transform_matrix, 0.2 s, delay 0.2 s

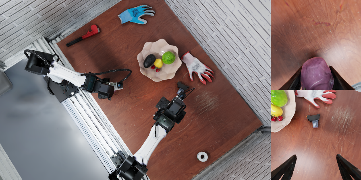R 396 -180 149, 46 14 -88, 30 -95 0, 89. L 185 105 41, 33 -15 -93, -47 -88 -3, 53. Camera 166 -170 1443, 10 13 -99, 81 -59 0
right matrix: 0.837 0.304 0.456 0.396 0.268 -0.953 0.143 -0.180 0.478 0.003 -0.879 0.149; gripper: 0.089
left matrix: 0.821 -0.467 0.329 0.185 -0.444 -0.884 -0.147 0.105 0.359 -0.026 -0.933 0.041; gripper: 0.053

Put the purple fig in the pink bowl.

right matrix: 0.837 0.304 0.455 0.396 0.268 -0.953 0.142 -0.180 0.477 0.003 -0.879 0.149; gripper: 0.090
left matrix: 0.874 -0.234 0.426 0.299 -0.216 -0.972 -0.091 0.077 0.436 -0.013 -0.900 0.122; gripper: 0.048
